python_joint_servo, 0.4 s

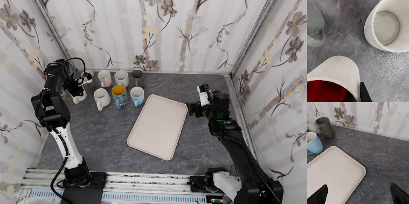R joints 6 60 44 -15 -12 -8, 341 -230 228, 80 31 -51, 35 -94 0, 93. L joints 18 126 114 -69 11 60, 452 421 114, 19 -11 -98, -70 -72 -5, 9. Camera -142 -36 921, 56 2 -83, 4 -100 0
right.servo_j([0.103, 1.055, 0.774, -0.261, -0.216, -0.134])
right.gripper.move(0.093)
left.servo_j([0.311, 2.200, 1.985, -1.201, 0.184, 1.055])
left.gripper.move(0.009)

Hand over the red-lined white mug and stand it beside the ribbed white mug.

right.servo_j([0.096, 1.055, 0.774, -0.271, -0.228, -0.133])
right.gripper.move(0.094)
left.servo_j([0.282, 2.269, 1.930, -1.098, 0.193, 1.044])
left.gripper.move(0.000)
